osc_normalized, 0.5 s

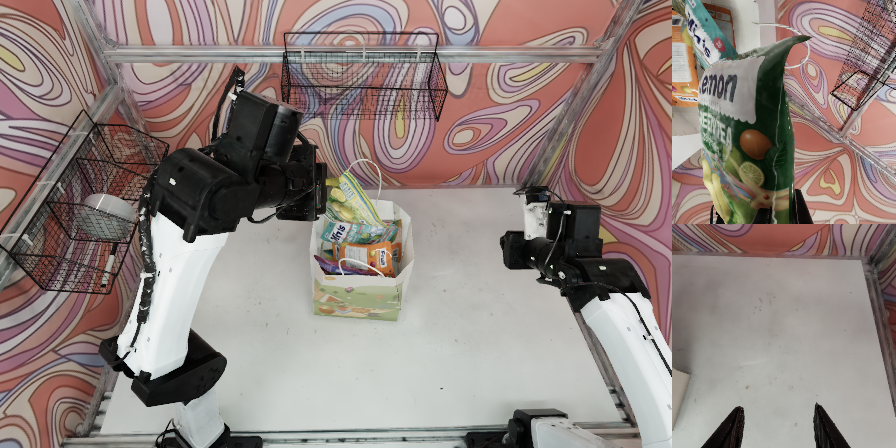R 327 -306 274, 76 -1 -65, -1 -100 1, 40. L 301 67 470, 63 -50 -59, 68 0 73, 10. Camera -124 60 880, 64 -1 -77, -2 -100 0

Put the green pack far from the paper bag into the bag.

[0.000, 0.000, 0.000, 0.000, 0.000, 0.000, 0.15, 0.114, -0.116, -0.371, 0.179, 0.230, -0.019, 0.82]
